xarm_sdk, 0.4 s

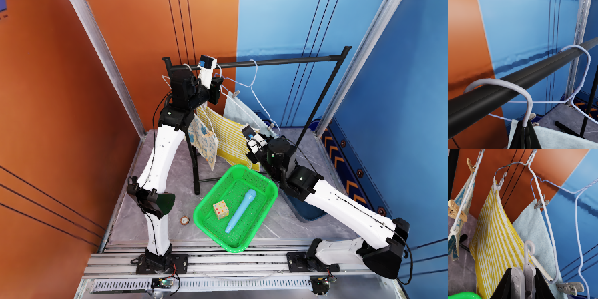R 336 -46 399, 94 33 -11, 34 -79 51, 21. L 493 64 523, 80 -60 0, -60 -80 -6, 3. Camera -129 54 877, 64 -1 -77, -1 -100 0
right.set_servo_cartesian([335.6, -46.2, 399.4, 102.6, -58.3, 98.7])
right.set_gripper_position(187)
left.set_servo_cartesian([493.4, 63.9, 523.4, -90.2, -86.3, -126.8])
left.set_gripper_position(26)

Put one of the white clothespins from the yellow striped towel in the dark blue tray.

right.set_servo_cartesian([319.8, -108.1, 391.0, 116.0, -65.1, 76.8])
right.set_gripper_position(86)
left.set_servo_cartesian([493.6, 64.7, 510.4, -115.0, -81.8, -105.1])
left.set_gripper_position(0)
